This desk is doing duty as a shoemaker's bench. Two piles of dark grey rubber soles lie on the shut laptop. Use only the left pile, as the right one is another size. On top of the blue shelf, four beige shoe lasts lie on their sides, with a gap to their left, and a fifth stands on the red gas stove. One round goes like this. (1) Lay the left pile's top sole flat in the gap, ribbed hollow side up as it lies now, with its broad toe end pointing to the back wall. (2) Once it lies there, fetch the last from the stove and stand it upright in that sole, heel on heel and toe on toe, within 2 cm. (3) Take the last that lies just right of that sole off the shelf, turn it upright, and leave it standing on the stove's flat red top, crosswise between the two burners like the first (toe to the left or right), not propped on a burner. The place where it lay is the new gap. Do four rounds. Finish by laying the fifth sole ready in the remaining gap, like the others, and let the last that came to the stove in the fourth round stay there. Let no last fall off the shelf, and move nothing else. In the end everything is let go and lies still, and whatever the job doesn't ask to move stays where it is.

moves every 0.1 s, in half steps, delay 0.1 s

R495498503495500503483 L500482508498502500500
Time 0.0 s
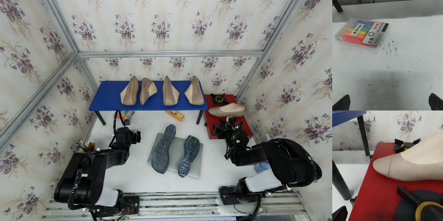C549 R588670371497522598600503503095 L444681364493553585600507504095

R489496505492500508483 L497464515496506501500
R477486507485500516490 L495424524494510501500
R467474510480502521500 L491386531497512503500
R464468502475504524500 L491362514495518503500
R467476489467508526500 L493366489486522503500
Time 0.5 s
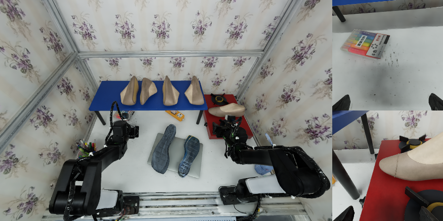C549 R583666372493528596599511504078 L442665370496552585600508500095

R464488479457512526500 L494378454478528503500
R461496474449514526500 L496388431474534502500
R449496475442518526500 L502402403471544500500
R442496472440522524500 L510412385473552498500
R427496470439528520500 L523430376478558493500
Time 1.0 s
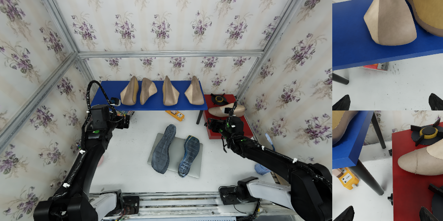C549 R572659371489546588596526498078 L438639363506556583599509487095

R421502469436534515500 L535440377483562490500
R408510464437542504500 L546448387493560485500
R402510459441546495500 L553446400500558482500
R397512452454550486500 L552446416506550482500
R398514448464552478500 L551442429512544483500
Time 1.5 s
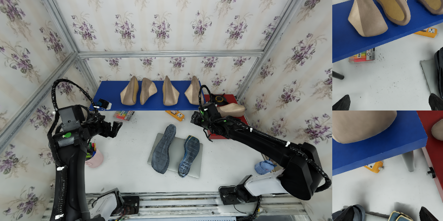C549 R542654367494574567592530475078 L438626344533559574591502459095

R408516439479550472500 L546448442513534485500
R415514433490546467500 L540452452513528487500
R435508431503540467500 L531462466510520490500
R444502435511534469500 L524470478508514492500
R463498439516528470500 L519478485507510494500
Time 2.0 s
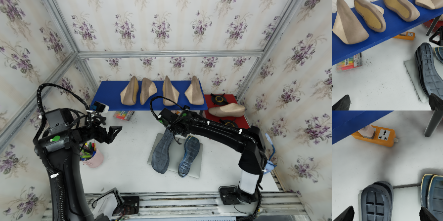C549 R516657356513580559589517458078 L442621337545553572585498448095

R470496443520524471500 L516480488507508496500
R483494455521518475500 L514480489505506497500
R491494461521514477500 L512480489505506497500
R502492471518512479500 L508482492505504497500
R501490479518510481500 L505488495
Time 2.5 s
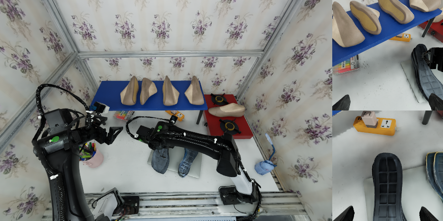C549 R503659344525573564586514451078 L444618336548551571584498445095

R510490490514506482500 L503496497
R518492496510504483500
R521492501509504484500
R519492504507502486500
R515492505507502486500
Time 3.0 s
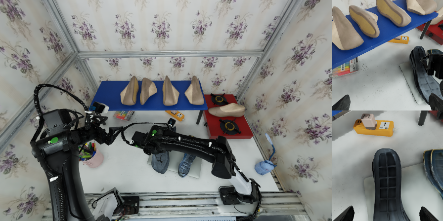C549 R502658342528570566585514449078 L445618335549550572583498444095

R515494503507500486500
R513496503506500488500
R508498500502500491500
R504500499
hold
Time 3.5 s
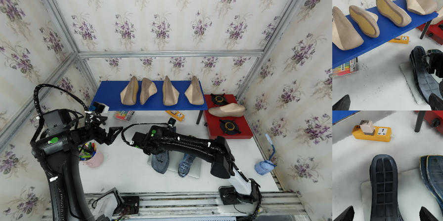C549 R504657343532567567585511449078 L445618335549550572583498444095

hold
hold
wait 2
R500512518508502492500
R503524538518502481500
R506546552527504473500
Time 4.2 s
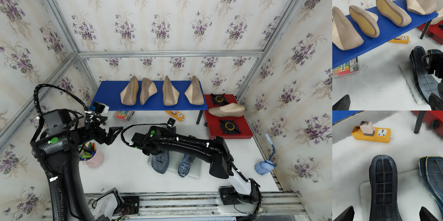C549 R504658344533565569586510449078 L445618335549550572583498444095

R511562557532504468500
R510560545529504475500
R510554535525504484500
R511542522521504491500
R510536516517502494500
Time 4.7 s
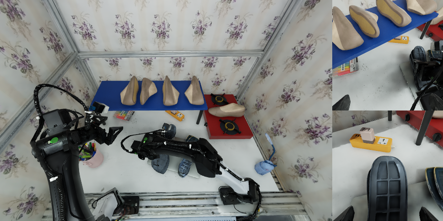C549 R504670350543546577586503450078 L445618335549550572583498444095

R509526512512502497500
R508518508506502499500
R508512506
R507510504
R507510504
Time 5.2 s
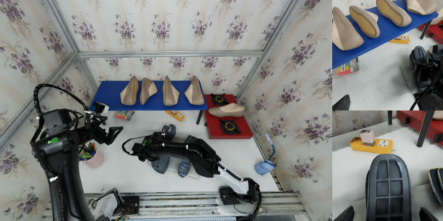C549 R504672351544543579586505450078 L445617336549549572583498444095

R509510504
R509510504501502496460
R507510504500502498460
R505506505500502498460
R505504503500502498460
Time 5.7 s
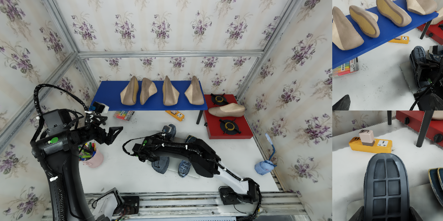C549 R504673351544542579586505449052 L444618336549550572583498444095

R505504503500500498460
R503504503500500498460
R503504503
R503504503
R503504503
R503504503
R503502503
R503502503
R503502503
R503504503
R503502503
R503502503
R503504503
R503504503
R503502503
R503476503497500505490 L510496498501506504486
R502450501494500510490 L518492496504512507486
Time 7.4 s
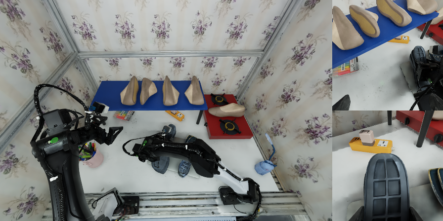C549 R504673351544542579586505450052 L444618336549550572583498445092

R504418501483496514490 L531486491507520511493
R504388499472494521490 L542478484509528514500
R500386492454480523490 L554468477515536519500
R489388478443464521490 L561464472518540523500
R473406463437440521490 L566466464519544522500
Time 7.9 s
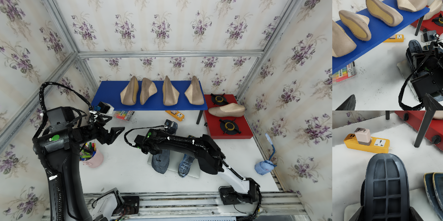C549 R507667353542554572587499450052 L450616334554551567575506435081

R461430454436424517490 L567466460519546522500
R448442452442408517490 L564468458521546520500
R434438454450398522490 L562466457521546520500
R426420454464388529490 L558470456520544516500
R417400453476384536490 L553470455520542514500
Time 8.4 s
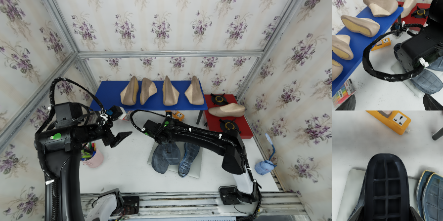C549 R507662349515581556599487492052 L461611329564552557554523419081

R417382451491380541490 L549472456517540512500
R413370450502378545490 L547472456517538510500
R416362448517378547490 L543474457516536509500
R418354445526380549490 L540476458514534507500
R425344441537382553490 L536476459513530505500
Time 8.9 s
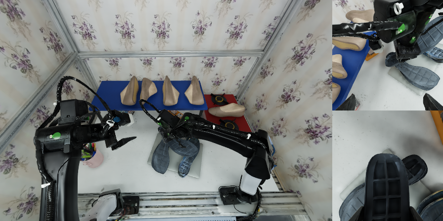C549 R501653343471587540582500558052 L468608323570554547531537412081

R429334440546382557490 L534476461513528503500
R436326437555386559490 L531478464510524500500
R442318435563390561490 L527478467510522500500
R448318434567398560490 L526478469508520498500
R456320432569404560490 L524478470508520498500
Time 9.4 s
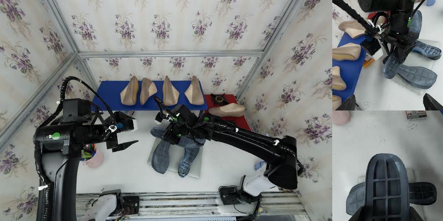C549 R497641336437573528536495593052 L472606319573554542519543412081

R464326432567416558490 L521480475505516497500
R470332433564424557490 L518482479505512497500
R475340436560434554490 L516484482503510495500
R478346439555440553490 L514486482503508495500
R481356445549450550490 L513486485501508496500
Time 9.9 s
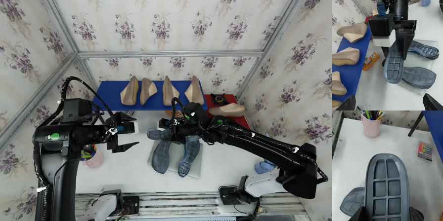C549 R496630330420557518503473596052 L473606318574554541516545412081

R484364448542458548490 L513486485501508496500
R483374455535466543490 L511486487501506496500
R485378460528472541490 L508492490501504496500
R485382462523476538490 L503496495
R486386464521478536490 L501498496
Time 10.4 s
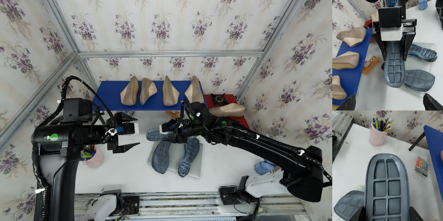C549 R495627328416552515495465593052 L474604316576552539514545412081

R486386464521480536490
R486386464519480537490
R487392468518484535490
R488412476515486527490
R489438486511492520490
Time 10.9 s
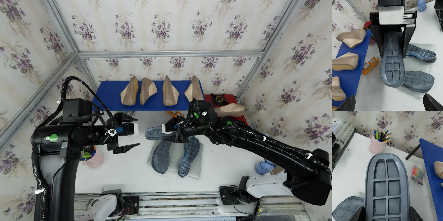C549 R496617325410541512493459591052 L475604316577552538514545412081

R488466493507494511490
R491490496
hold
R499504502
R499506504
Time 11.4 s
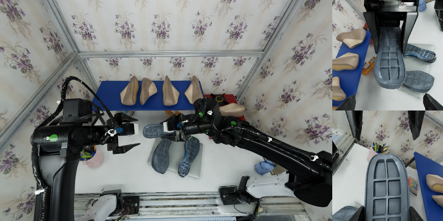C549 R494612324407536510493455589052 L475604316577552538514545412081

R499506504
R499506504
R499506504
R499506504
R499506504
R499506504
R499506504
R501506504
R500506502
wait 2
L511506504
L520510508504500501500
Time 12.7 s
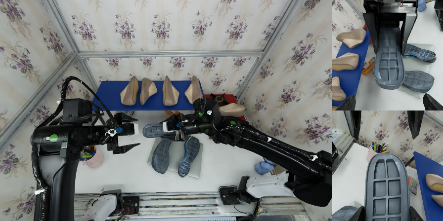C549 R494612324407536511493455589052 L475604316577551538513546412081

L535520517
L539528528502494501500
L540530542502490500500
L536528551502486500500
L528520551502484500500
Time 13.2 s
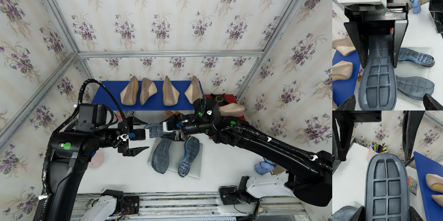C549 R494612324407536511493455589052 L484610316579552534508546412081

L523512546504484499500
L510506537504486499500
L502502528504488501500
L497498521502488501500
L497500515502492501500
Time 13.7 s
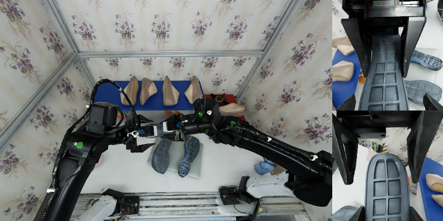C549 R494612324407536511493455589052 L487611320577551538511547413081

L497500513500492500500
L499500513502494500500
L498502511500496500460
L499502506500496500460
L499502502500498500460
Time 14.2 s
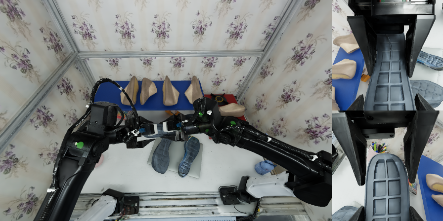C549 R494612324407536511493455589052 L487611321576551540513548413058

L500504502498498500460
L500504502498498500460
L500502502498498500460
hold
hold
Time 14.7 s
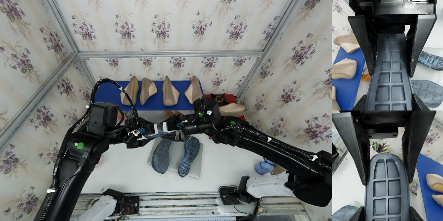C549 R494613324407536511493455589052 L487611321576551540514548413053

hold
hold
R500500500500500500524
R500500500500500500524
R500500500500500500521
R502506500 L501490498505504497490
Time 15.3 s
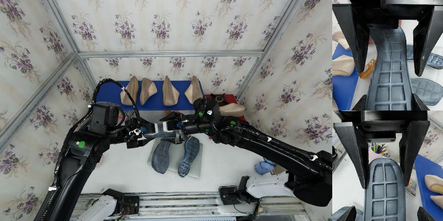C549 R494611324407535511494454589074 L486614323574554540516544412053

R504508499 L504480493509506496490
R503508497 L504480493509508496490
R526500496 L506482492509508496490
R548490493 L505482495509506496490
R583472487 L505484495507506496490
R609460485498500499500 L503488497505504497490
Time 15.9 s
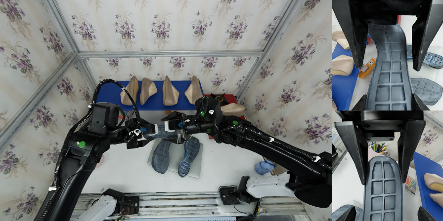C549 R499610325407535513495454589074 L487613321575553540514546412053

R606452517499512488521 L502492501
R591452547500522475521 L501494504
R579456582501534461511 L483494524497488497490
R582474604499544449500 L467492545494474493490
R600510612494550438500 L436488576487454489490
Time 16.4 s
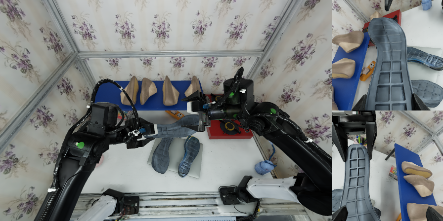C549 R515593335412538529505448585094 L486612322576551541516547413053

R616534611490552430500 L413484596483440481490
R629566606487550427500 L387482606480430476490
R632582603485546427500 L374482603479426472490
R632602599481540428500 L363482593481428470490
R625606598480534433500 L360484586484428467490
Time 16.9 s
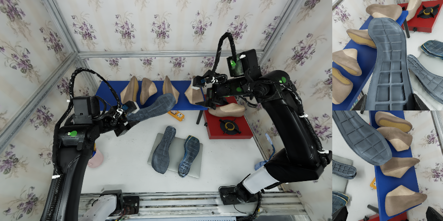C549 R537595362448565555515443581094 L462610343556549567559533426053

R622608591478528439500 L354490577488430466490
R619608588477524444500 L353496573490432467490
R617606582478520450500 L352506571493438469490
R615606578477516452500 L352514569495440470490
R615610570476512456500 L362524569498446474490
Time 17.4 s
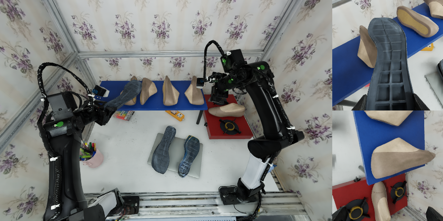C549 R559614383483583553513448585094 L433611356533545583589514457053

R614612568474512459500 L372534567501452477490
R614612558473510463500 L389544562500458484490
R613614552472508466500 L398554556499462486490
R608606541472506469500 L412552547499466488490
R602600534473504471500 L421544539502470491490
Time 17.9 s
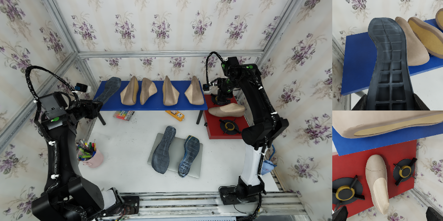C549 R579632395504591542511458590094 L415618366520543588597503477053

R591588522476504475500 L433534528503474493490
R581584514475502479500 L443526521501476496490
R567572507478502483500 L458518514500482498490
R560566503478500485500 L469516509500484500490
R549558497479500488500 L475516506498488500490
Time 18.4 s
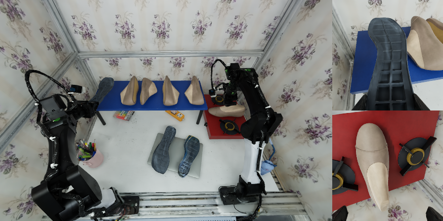C549 R596647401518593532510466593094 L407622371514541590599499485053

R540552495481500490500 L476516503498488500490
R527542492484500493500 L478518503496488501490
R516534490485500495500 L478518503496488501490
R509532488485498497500 L480518503496490499490
R507532488485500497500 L484514502496492499490
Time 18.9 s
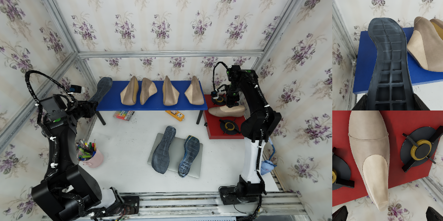C549 R600650402521593529510468594094 L406623371511541591599499489053

R507528486487500497500 L490508500
R507526486487500499500 L498500500
R505526487487500499500
R506522488489500498500
R502516489492500500500 L504498499
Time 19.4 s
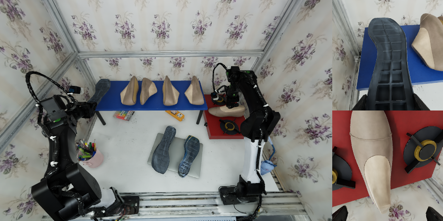C549 R601652401522594526509471595094 L404625371508542590600498492053

R500506492 L504498499
L504498499
L504498499
L504498499
L504498499
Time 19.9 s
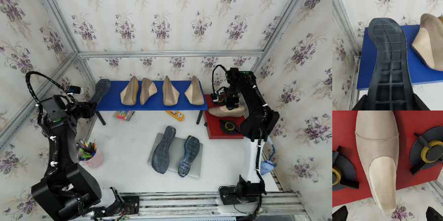C549 R601654400522595524509474596094 L404625371508542590600498492053

L504498499
L504498499
L499502523
L496506546
L491516576
L488516597
L487512593507498504490
L486510581510498506490
L487510560510496506490
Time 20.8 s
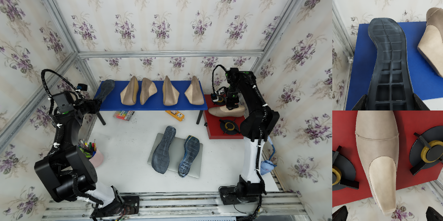C549 R601654400522595524509474596094 L404634385512546588599496489053

L488510548510496506490
L492516535510496506490
L491524525510498506490
L493534516507498504490
L495540513
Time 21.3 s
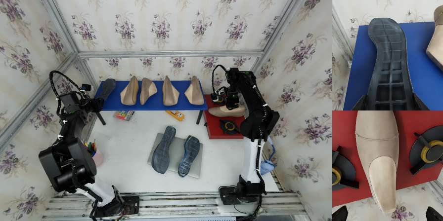C549 R601654400522595524509474596094 L403639390510543590599498490053

L494528512
L494512512
L496500509
L496500509
L497502507
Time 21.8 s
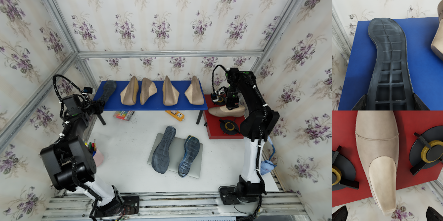C549 R601654400522595524509474596094 L403642391510542590599498490053

L497506507
L499506504
L500506502
hold
hold
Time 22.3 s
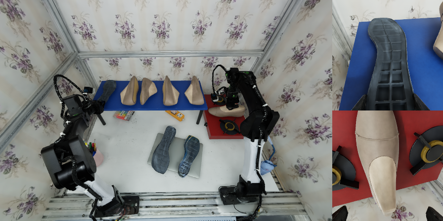C549 R601654400522595524509474596094 L402643392509542590600499491053

hold
L500500498500500500522
L500500500500500500522
L500500500500500500519
L503512493493500497500
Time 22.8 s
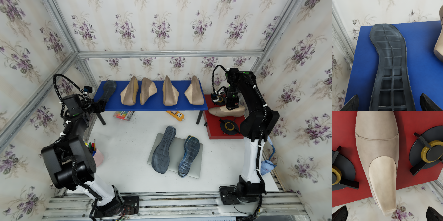C549 R601654400522595524509474596094 L402641393508538592600501491074

L504516493491500496500
L504516493491500496500
L504496474493500496500
L505472458495500497500
L518432436499502502500
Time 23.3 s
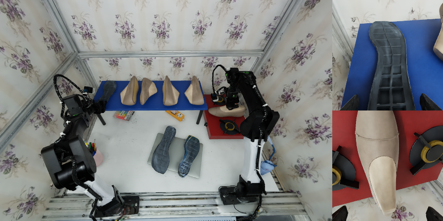C549 R601654400522595524509474596094 L402642392509541591600499491074

L533398419502504508500
L578408445506510525521
L618436479507518541521
L651474512510520551511
L657502523510518553500
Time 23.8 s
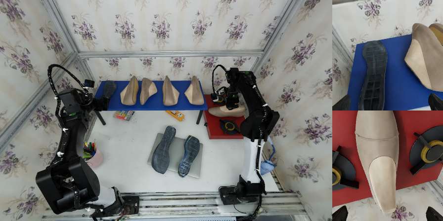C549 R601654400522595524509474596094 L423622384513536592597516480094

L639500517518510553500
L627474510529504555500
L627452499539502553500
L628440493544502549500
L626442485545500543500
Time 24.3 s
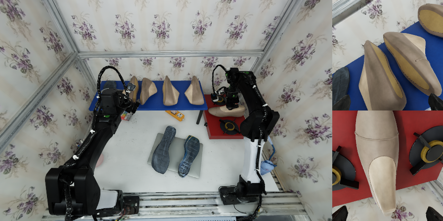C549 R601654400522595524509474596094 L456624386518532593585543469094

L623448482546498539500
R494520501494500499500 L624454476546496532500
R489542505485500499500 L622456470546494528500
R487572505480500501500 L623464465544492523500
R486604509473500500500 L623478465541490519500
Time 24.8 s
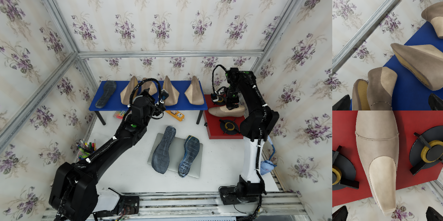C549 R601655401522595523509474596094 L493616377526509596568569475094

R493622504473500500500 L622496458538488514500
R499620504480500501500 L618504452535488510500
R503602505490500500500 L610510442534488506500
R507584513 L604512437531488503500
R506560519 L587518431526488498500
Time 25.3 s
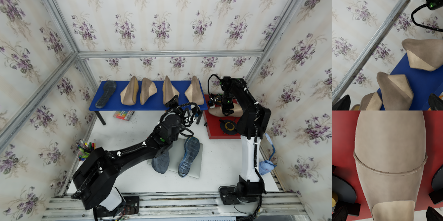C549 R601675400523597510509488599094 L525619364531493595560579486094

R509540521 L576522429524486497500
R506524517 L554518432519486494500
R502518508 L543520437515486493500
R499512504 L527514447511488493500
R500512500 L518514455508488492500
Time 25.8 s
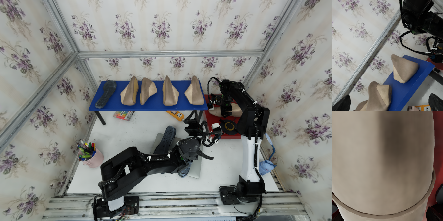C549 R602678403523596514509484598094 L542626348531483594560580495094

R500512498 L509512467507490494500
R499514496 L507514476505490495500
R499512496494500501460 L500510490501492498500
R499512496494500501460 L496506499501492498500
R500512498496500501460 L495504503500494500500
